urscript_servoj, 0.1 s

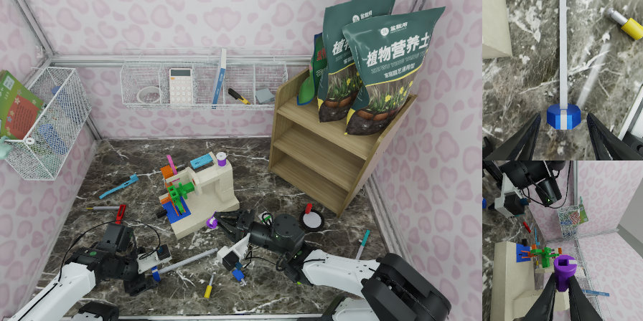R joints 44 74 23 53 -25 -78, 226 6 225, 37 93 3, 17 -10 98, 18. L joints -12 53 24 -46 19 52, 149 215 34, 16 -37 -91, -92 -40 0, 64. Camera -122 -55 879, 64 0 -77, -1 -100 -1
servoj([0.7620, 1.2957, 0.4077, 0.9308, -0.4283, -1.3667]) # right
rq_move(205) # right
servoj([-0.2111, 0.9328, 0.4232, -0.8027, 0.3281, 0.9013]) # left
rq_move(81) # left

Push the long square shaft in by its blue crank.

rq_move(255) # right
servoj([-0.2266, 0.9373, 0.4141, -0.7711, 0.3291, 0.8749]) # left
rq_move(82) # left
